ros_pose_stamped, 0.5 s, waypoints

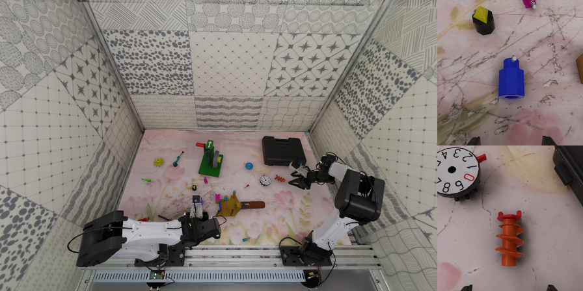R 340 -328 62, 31 60 -74, 87 -49 -3, 48. L 164 156 57, 72 0 -69, 0 -100 0, 46. Camera -116 76 888, 64 -1 -77, 0 -100 2
right_pose: {position: {x: 0.3400, y: -0.3279, z: 0.0617}, orientation: {x: -0.807, y: -0.467, z: -0.306, w: 0.192}}
right_gripper: {position: 0.0479}
left_pose: {position: {x: 0.1645, y: 0.1558, z: 0.0568}, orientation: {x: 0.919, y: -0.001, z: 0.393, w: 0.001}}
left_gripper: {position: 0.0462}

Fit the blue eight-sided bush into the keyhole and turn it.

right_pose: {position: {x: 0.3553, y: -0.2995, z: 0.0304}, orientation: {x: -0.812, y: -0.455, z: -0.306, w: 0.200}}
right_gripper: {position: 0.0488}
left_pose: {position: {x: 0.2015, y: 0.1539, z: 0.0294}, orientation: {x: 0.923, y: 0.007, z: 0.384, w: -0.001}}
left_gripper: {position: 0.0463}
